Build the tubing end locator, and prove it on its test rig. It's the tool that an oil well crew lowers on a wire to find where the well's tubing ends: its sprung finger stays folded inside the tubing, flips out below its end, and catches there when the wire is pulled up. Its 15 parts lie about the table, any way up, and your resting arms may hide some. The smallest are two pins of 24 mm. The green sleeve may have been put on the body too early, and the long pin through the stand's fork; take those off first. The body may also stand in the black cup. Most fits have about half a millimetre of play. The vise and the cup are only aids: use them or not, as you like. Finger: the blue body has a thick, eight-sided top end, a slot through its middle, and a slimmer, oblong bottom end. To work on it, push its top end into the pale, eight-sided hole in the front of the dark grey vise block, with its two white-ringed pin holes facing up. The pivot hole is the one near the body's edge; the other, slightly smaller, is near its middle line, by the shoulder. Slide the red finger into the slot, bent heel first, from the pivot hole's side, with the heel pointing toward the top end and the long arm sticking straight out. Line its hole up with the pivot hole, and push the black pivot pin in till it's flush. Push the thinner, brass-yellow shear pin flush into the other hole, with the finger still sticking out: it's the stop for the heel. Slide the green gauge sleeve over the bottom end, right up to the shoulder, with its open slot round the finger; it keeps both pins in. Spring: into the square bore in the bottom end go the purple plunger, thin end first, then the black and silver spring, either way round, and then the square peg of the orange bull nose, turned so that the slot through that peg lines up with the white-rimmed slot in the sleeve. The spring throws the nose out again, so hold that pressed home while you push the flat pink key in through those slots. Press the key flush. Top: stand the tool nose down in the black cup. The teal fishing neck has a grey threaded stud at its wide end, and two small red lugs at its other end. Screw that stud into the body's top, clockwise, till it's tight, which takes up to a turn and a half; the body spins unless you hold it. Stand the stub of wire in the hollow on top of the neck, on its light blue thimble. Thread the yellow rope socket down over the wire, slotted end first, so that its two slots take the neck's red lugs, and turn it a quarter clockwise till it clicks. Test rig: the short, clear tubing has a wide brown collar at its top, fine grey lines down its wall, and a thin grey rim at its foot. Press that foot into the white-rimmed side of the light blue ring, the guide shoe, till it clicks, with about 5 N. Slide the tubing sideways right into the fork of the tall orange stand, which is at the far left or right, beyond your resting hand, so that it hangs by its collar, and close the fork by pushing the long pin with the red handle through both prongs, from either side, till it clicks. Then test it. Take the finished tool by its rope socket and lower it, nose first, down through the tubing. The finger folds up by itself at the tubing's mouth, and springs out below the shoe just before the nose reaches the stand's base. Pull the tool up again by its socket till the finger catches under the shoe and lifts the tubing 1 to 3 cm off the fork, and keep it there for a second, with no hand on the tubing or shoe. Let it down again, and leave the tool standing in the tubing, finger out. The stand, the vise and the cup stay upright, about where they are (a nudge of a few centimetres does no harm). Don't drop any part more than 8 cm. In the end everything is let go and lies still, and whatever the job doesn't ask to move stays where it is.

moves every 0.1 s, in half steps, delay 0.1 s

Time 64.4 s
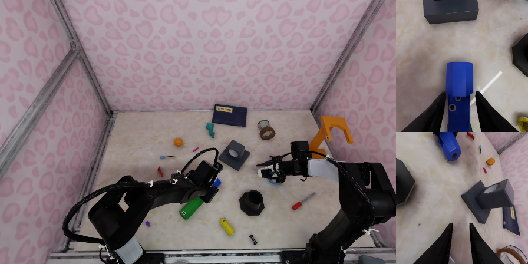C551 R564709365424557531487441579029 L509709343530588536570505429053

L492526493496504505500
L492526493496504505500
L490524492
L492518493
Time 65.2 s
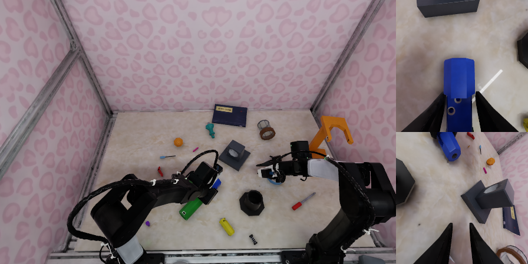C551 R564709365424557531487441579029 L508711342529589535569505427053

hold
hold
L500500500500498500460
L500500500500498500460
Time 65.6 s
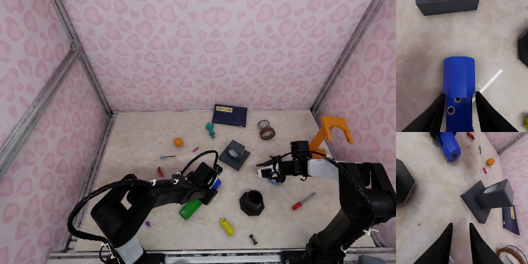C551 R564708365424557531487440579029 L508712342529589534569506427043

L500500500500498500467
L501500498500500500467
L501500498500500500467
hold
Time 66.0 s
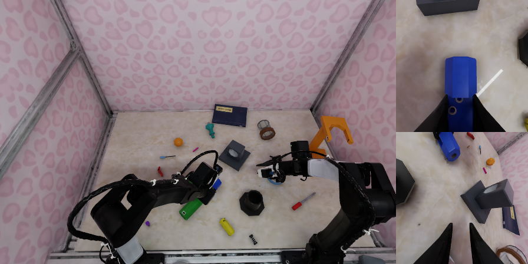C551 R564708365424557531487440579029 L508712342529589535569506428034

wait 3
L504500506503500499490
L509502510
L517502518
L524502525
L530500534
L530502534
L528500531
L528500531
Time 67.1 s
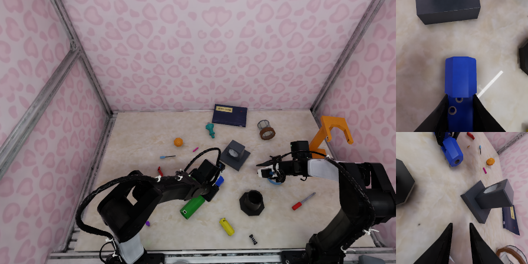C551 R564708365424557531487440579029 L511712346530589535569506428034

L527498530
L524496527
L521496522
L518492518
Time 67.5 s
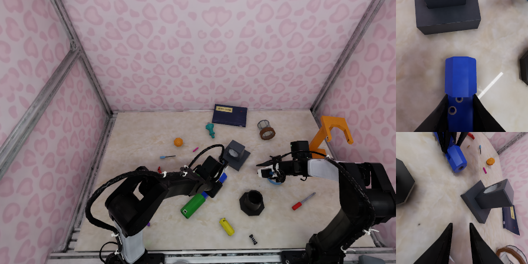C551 R564708365424558531487440579029 L515712349530589536569506428034

L517490518498500504490
L517488518
L516486519
L511486515
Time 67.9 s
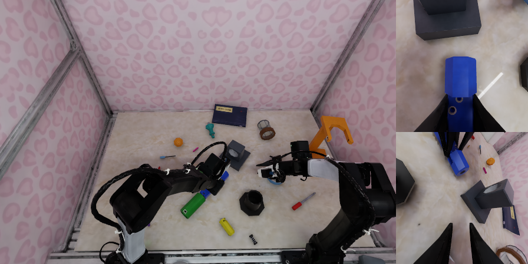C551 R564708365424558531487440579029 L517712352529589535569506428034

L508486512
L507488509
L506486511
L506486511
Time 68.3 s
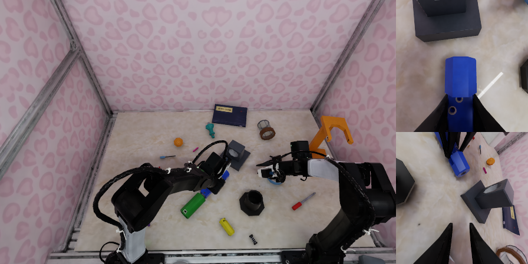C551 R564708365424558531487440579029 L517711352529589534569506428034

L506488511
L507488509
L505488509
L504490506
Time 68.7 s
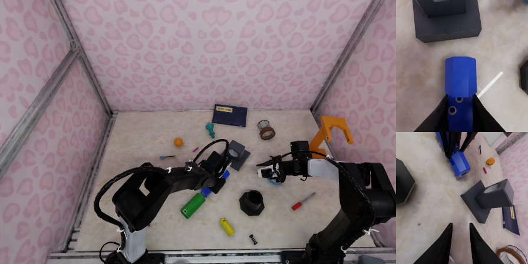C551 R564708365424558531487440579029 L517711352528590534569506428034

L502492505
L503494503
L503494503
L503494503
L501496503
L502496501
L502496501
L502496501
L502496501
L502496501
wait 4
L528474479
L554450457498498499490
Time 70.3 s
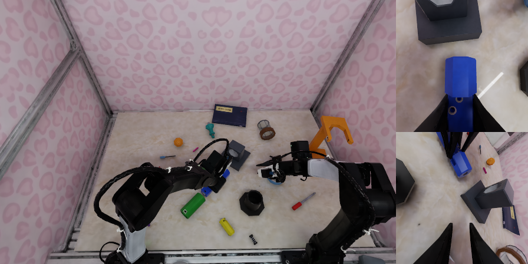C551 R564708365424558531487440579029 L518710353528590534569506428034

L578428441
L582416436
L550428477497486501490
L517448518493476506490
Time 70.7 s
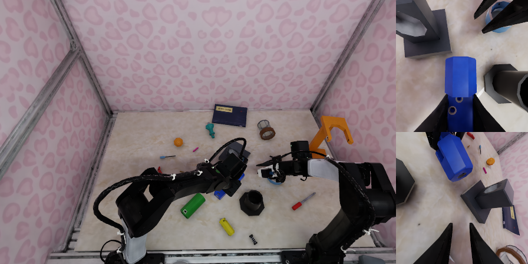C551 R564708365424558531487440579029 L531701346531588535567506426034

L477486551492476510490
L450526570492478514490
L433560564489482517490
L449560535489490517490
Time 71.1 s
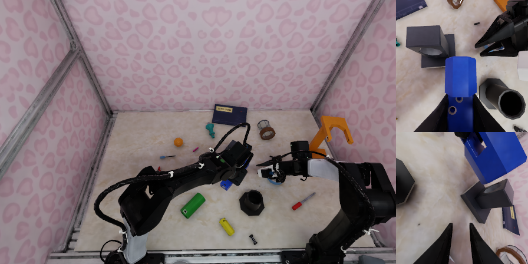C551 R564708365424558531487440579029 L536690352532586539573504432034

L465544527493496512490
L475532524494500509490
L479532526495502507490
L480532528496502505490
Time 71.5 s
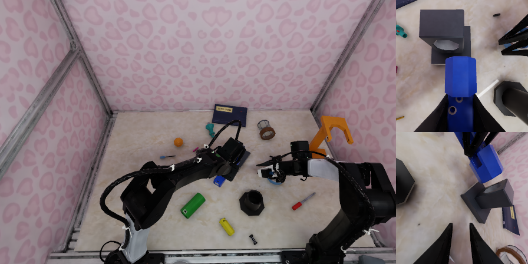C551 R564708365424558531487440579029 L528696359525589538577506437034

L481532525496500505490
L490526520
L496524516
L502520516
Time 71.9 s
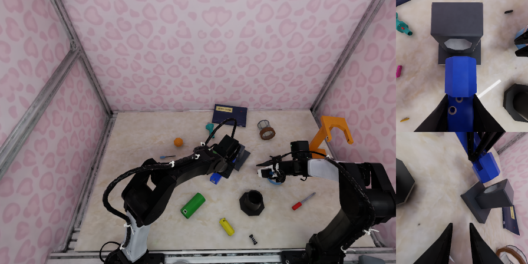C551 R564708365424558531487440579029 L525698362522590538578507438034

L508518518
L512516518
L510518513
L504518506
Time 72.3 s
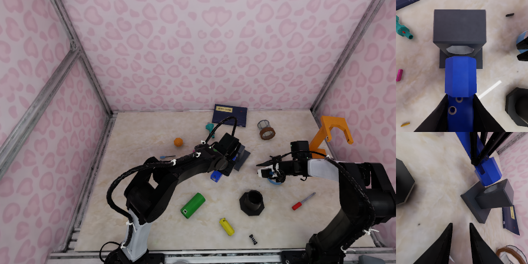C551 R564708365424558531487440579029 L526698364523589538578507438034

L499520502
L497520501
L498520499
L498520499
L498518499
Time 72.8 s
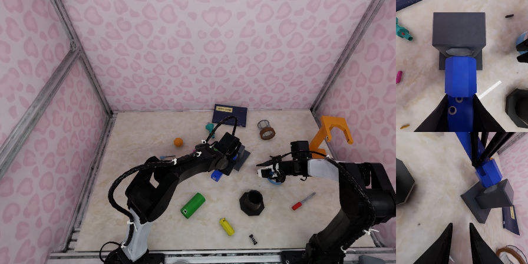C551 R564708365424558531487440579029 L526699365523590538578507437034

L500510500
hold
hold
hold
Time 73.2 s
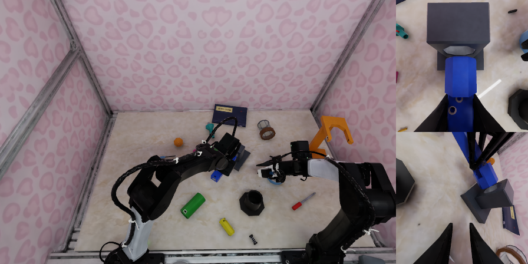C551 R564708365424558531487440579029 L527700366523590537577506437034

L497502497
L497502497
L497502497
L497502497
L497502497
L497502497
hold
L499500502501500498490
L500500504
L501500507503498499490
L503500510
L503500510
L503500510
L503498510
L503500510
L503498510
L503496510
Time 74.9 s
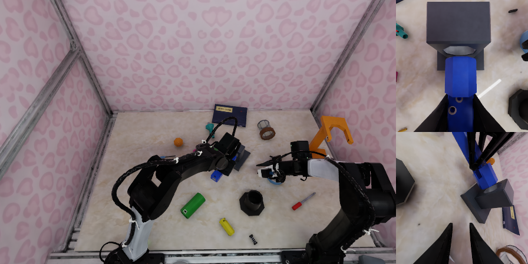C551 R564708365424558531487440579029 L526701366523590536577506437034

L503494508
L503494508
L502496505
hold
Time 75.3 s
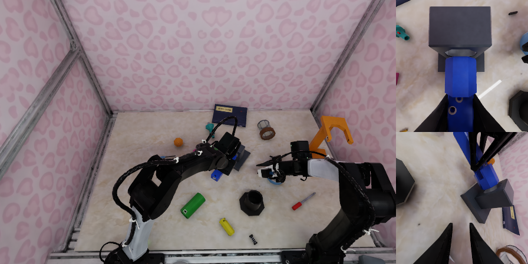C551 R564708365424558531487440579029 L527700367523590537577506437034

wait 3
L502502501
L505502504
L506502507
L504500506
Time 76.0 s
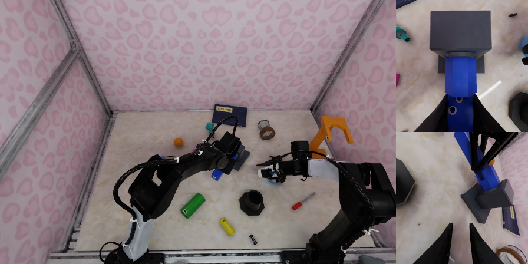C551 R564708365424558531487440579029 L527700367523590538577507437034

L503500503501500498490
L503500503
L505502504
L505504504
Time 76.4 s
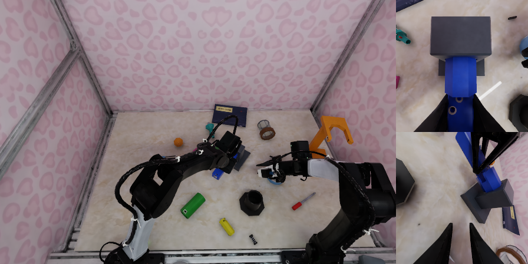C551 R564708365424558531487440579030 L528700368524589538578506437034

L503502503
hold
hold
hold
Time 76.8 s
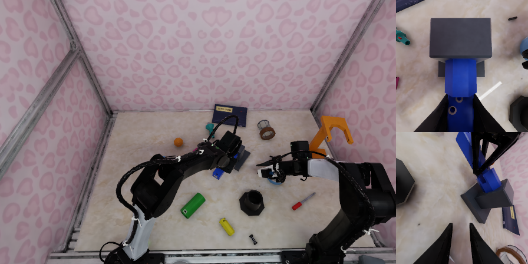C551 R564708365424558531487440579030 L528701369524589538578506437034

hold
L502502501
L501500503
L503502503
L503502503
L503502503
hold
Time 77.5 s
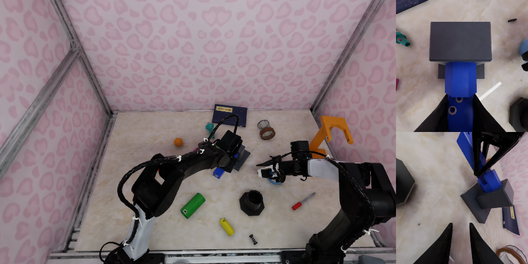C551 R564708365424558531487440579030 L529701370524589539578506437034

hold
L497502497
L497502497
L497502497
L497502497
L497502497
L497502497
L497502497
L497502497
L497502497
L497502497
L497502497
L500502500
L503502503
L505502509
L508502512
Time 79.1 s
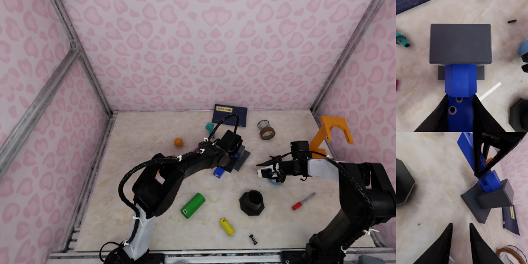C551 R564708365424558531487440579030 L529701370524589539578506437034

L511502515
L511502515
L509502515
L509502515
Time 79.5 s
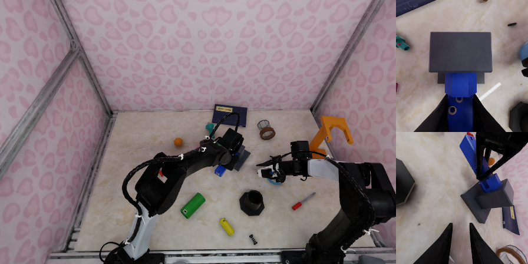C551 R564708365424558531487440579030 L531701372525589538578506437034

L507502509
L504502506
L501502503
hold
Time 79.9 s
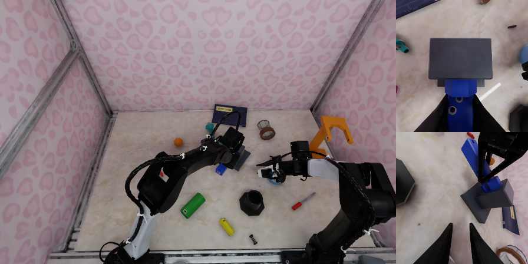C551 R564708365424558531487440579030 L532701373525589538578505437034

hold
hold
hold
hold
hold
